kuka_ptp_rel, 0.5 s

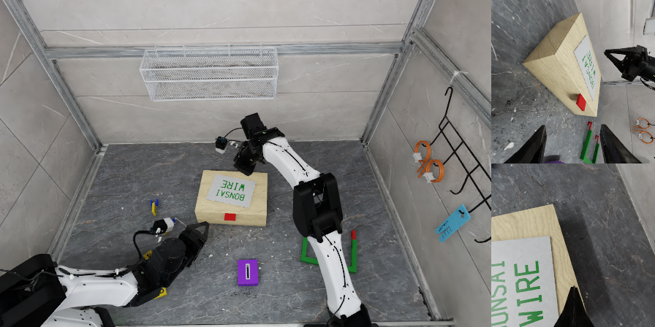R joints 24 136 126 -51 -17 -44, 513 -30 126, 30 45 -84, 93 -35 15, 0. L joints -51 79 17 36 -24 -83, 269 75 111, 83 -39 -40, 22 -43 88, 58. Camera -129 -58 885, 65 0 -76, -1 -100 -1

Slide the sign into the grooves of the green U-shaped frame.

R: PTP_REL {A1 0.01, A2 -0.18, A3 -0.25, A4 0.10, A5 0.02, A6 0.03}
L: PTP_REL {A1 -4.31, A2 10.68, A3 1.34, A4 11.94, A5 -7.99, A6 -6.34}
L: GRIP(57.8)
